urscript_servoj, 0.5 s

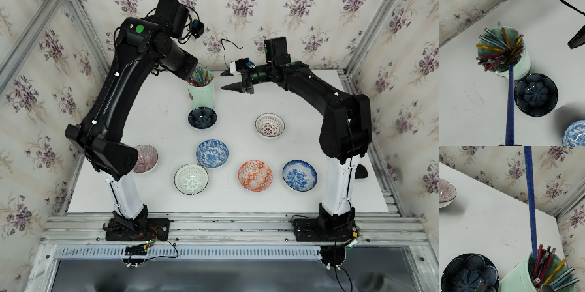R joints 20 118 100 -18 -62 -60, 426 19 246, 5 96 -27, 89 9 45, 38. L joints -26 105 130 -80 -6 13, 388 135 332, 57 -15 -81, -53 -82 -21, 5. Camera -179 29 818, 52 1 -85, 0 -100 -1
servoj([0.3456, 2.0574, 1.7434, -0.3185, -1.0841, -1.0520]) # right
rq_move(147) # right
servoj([-0.4551, 1.8351, 2.2761, -1.3906, -0.0987, 0.2194]) # left
rq_move(242) # left

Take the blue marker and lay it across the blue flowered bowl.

servoj([0.3509, 2.0673, 1.7520, -0.3532, -1.1119, -1.0835]) # right
servoj([-0.3193, 1.6761, 1.9072, -1.1000, 0.2892, 0.3885]) # left
rq_move(255) # left
